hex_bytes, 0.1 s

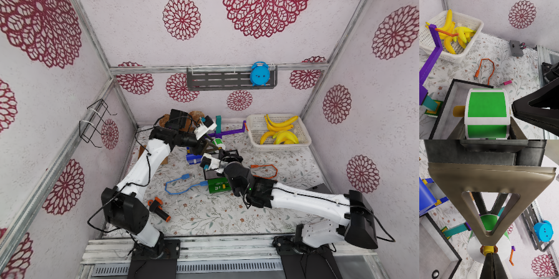R 41 570 413, -29 16 94, 41 -87 27, 0. L 5 569 449, 85 50 16, 28 -17 -95, 40. Camera 881, -1 77 64, 100 2 0

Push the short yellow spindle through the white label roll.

8048007F7800800800FFF800800800800800800FFF
